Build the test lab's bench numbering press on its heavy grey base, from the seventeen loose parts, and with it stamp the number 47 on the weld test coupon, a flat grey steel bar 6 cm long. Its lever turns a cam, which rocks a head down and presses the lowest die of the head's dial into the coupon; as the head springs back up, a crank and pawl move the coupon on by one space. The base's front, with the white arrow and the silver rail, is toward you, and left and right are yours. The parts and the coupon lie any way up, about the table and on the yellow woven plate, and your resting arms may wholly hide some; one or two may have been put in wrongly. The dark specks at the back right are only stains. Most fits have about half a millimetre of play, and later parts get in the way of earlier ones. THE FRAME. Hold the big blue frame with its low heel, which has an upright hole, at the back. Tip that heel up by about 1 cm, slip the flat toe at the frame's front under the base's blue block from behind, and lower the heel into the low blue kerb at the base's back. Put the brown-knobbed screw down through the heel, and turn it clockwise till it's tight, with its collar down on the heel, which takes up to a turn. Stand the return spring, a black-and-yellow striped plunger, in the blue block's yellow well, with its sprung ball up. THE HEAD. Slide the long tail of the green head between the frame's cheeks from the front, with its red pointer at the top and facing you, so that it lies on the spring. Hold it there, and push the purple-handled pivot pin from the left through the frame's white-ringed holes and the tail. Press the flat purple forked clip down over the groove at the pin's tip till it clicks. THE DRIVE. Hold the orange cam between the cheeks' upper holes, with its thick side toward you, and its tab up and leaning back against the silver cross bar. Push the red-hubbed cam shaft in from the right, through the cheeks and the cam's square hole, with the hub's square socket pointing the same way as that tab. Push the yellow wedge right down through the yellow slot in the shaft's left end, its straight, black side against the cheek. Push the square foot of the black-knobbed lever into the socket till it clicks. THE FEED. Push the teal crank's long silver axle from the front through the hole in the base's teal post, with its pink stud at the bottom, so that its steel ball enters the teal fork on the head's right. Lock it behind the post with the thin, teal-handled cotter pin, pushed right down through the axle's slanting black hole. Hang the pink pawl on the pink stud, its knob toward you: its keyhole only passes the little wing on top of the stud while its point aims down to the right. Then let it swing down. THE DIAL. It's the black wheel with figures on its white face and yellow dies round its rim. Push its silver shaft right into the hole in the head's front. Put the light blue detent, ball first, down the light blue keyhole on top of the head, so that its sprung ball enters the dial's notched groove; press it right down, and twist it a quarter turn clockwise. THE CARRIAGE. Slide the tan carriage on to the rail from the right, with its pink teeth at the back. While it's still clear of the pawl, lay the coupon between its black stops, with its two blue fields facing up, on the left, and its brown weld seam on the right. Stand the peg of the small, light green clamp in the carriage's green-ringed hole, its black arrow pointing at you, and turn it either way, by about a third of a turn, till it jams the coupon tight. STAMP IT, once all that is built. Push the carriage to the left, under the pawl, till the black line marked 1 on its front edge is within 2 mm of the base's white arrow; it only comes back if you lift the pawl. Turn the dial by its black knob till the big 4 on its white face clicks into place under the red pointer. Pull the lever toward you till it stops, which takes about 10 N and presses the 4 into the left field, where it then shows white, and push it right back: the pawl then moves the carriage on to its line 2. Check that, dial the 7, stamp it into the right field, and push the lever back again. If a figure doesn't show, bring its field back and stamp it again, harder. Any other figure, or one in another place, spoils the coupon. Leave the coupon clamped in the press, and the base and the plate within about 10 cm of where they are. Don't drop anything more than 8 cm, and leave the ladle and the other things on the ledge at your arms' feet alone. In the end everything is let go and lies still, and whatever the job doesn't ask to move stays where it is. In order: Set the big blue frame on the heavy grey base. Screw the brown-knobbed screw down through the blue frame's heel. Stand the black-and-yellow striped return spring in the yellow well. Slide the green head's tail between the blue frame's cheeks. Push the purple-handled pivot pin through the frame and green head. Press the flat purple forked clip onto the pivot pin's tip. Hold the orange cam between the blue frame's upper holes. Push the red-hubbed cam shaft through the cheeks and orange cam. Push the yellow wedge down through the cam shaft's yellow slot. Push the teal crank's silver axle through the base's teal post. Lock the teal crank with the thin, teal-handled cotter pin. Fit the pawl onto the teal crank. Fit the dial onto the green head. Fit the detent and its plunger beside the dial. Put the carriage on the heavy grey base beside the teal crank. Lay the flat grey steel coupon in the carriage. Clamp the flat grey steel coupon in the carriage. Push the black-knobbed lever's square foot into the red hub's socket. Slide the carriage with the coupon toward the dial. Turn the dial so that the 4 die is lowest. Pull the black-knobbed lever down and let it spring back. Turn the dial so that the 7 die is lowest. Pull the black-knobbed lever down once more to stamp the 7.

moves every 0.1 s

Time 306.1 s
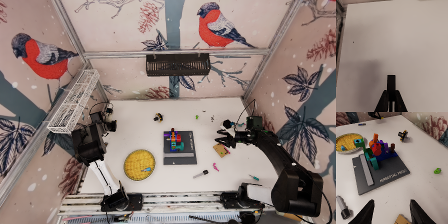C550 R564677353422552536543501590047 L402711399510569571599500487010

L500503499
L500503499
L500502499
hold
L499502500
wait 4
R488492500502499502494 L507498500499499497491
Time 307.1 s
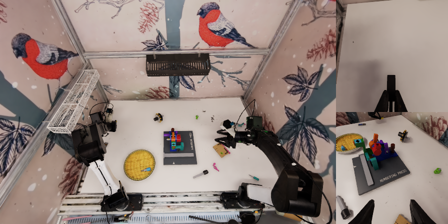C550 R564677353422552536543501590046 L402712399510569572599500486010

R475484500505498503494 L515494499498499493491
R464477500508497504500 L521490499498499490491
R474480502508500503500 L519490498498499491491
R477479506507502502500 L525484499498499490491
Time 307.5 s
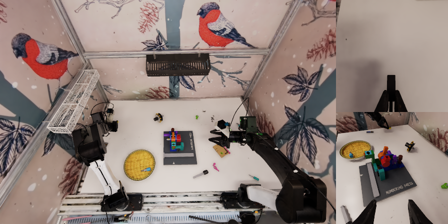C550 R554673351418547533536499593041 L405712398513570570599495487010

R476479508506503501500 L529478498498498488491
R468476508507503501500 L533474498498498485491
R476478509507504500500 L528476498498498487491
R478475513508506501500 L529478497497498486491
